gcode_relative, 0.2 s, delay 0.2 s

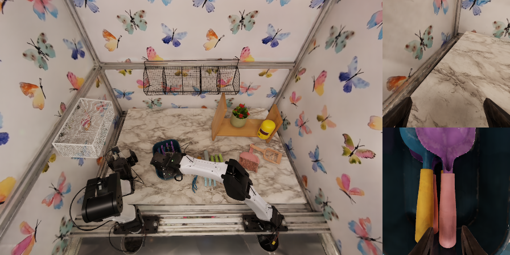R 245 142 77, 37 10 -92, 28 -96 0, 35. L 325 425 101, 85 43 -30, 45 -89 2, 93. Camera -110 51 902, 62 -1 -79, -1 -100 0

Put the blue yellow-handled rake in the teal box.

T1 G91 G1 X0.3 Y-23.3 Z16.0 A0.2 B1.8 C-4.6 S35.5
